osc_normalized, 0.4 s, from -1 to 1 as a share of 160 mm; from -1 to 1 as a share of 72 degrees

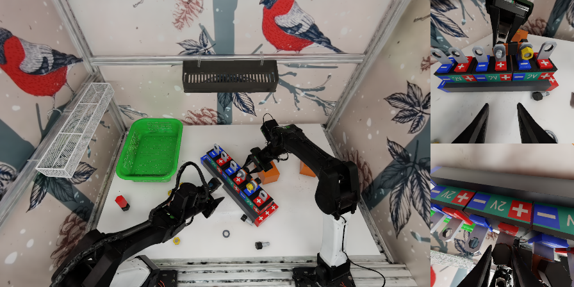R 366 -65 140, -12 64 -76, -80 -52 -31, 26. L 267 57 127, 58 -69 -44, -79 -61 -8, 42. Camera -111 72 887, 64 -1 -77, -2 -100 0

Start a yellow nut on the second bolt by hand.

[0.000, 0.000, 0.000, 0.000, 0.000, 0.000, 1.00, -0.162, 0.186, -0.071, 0.047, 0.196, 0.107, 0.08]
